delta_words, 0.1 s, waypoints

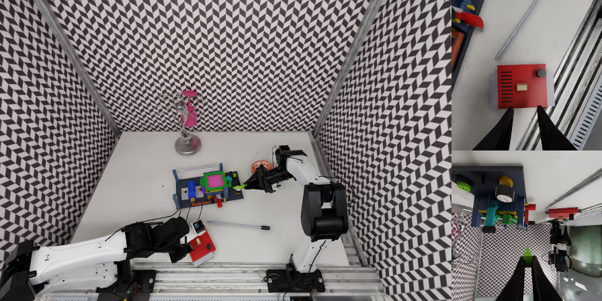R 80 727 415, -87 49 -7, 11 6 -99, 11. L -140 803 213, 41 89 21, 47 -1 -88, 36. Camera 880, -1 77 63, 100 1 0

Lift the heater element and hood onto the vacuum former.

R right 1 tipaway 0 close 11 L right 3 up 9 away 7 tipaway 2 ccw 1 tipright 2 open 1
